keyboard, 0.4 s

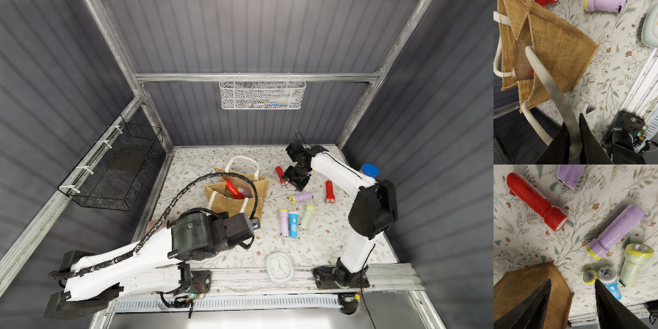R 206 669 415, -11 99 8, 78 14 -61, 57. L -73 555 187, 6 86 51, 22 49 -85, 10. Camera 796, 0 78 63, 100 0 0

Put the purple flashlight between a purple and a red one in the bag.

R> d41 f28 w2 k5 e14 j1 L> a1 f8 s6 x10
